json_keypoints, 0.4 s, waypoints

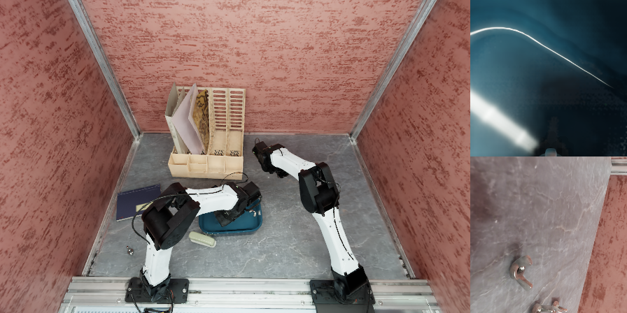R 488 -217 68, 39 -76 -52, 25 -45 86, 13. L 262 90 22, 22 23 -95, 60 -80 -5, 22. Camera -135 51 896, 63 0 -78, 1 -100 0
{"right": {"points": [440.8, -126.0, 129.8, 484.0, -209.8, 53.7, 492.3, -224.7, 82.1]}, "left": {"points": [235.6, 62.8, 135.7, 274.3, 73.4, 20.7, 249.5, 106.6, 22.9]}}

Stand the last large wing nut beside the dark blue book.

{"right": {"points": [409.9, -109.3, 144.4, 450.9, -168.7, 45.0, 473.9, -194.8, 83.8]}, "left": {"points": [225.0, 88.1, 223.9, 268.1, 97.5, 110.7, 245.1, 127.7, 110.9]}}
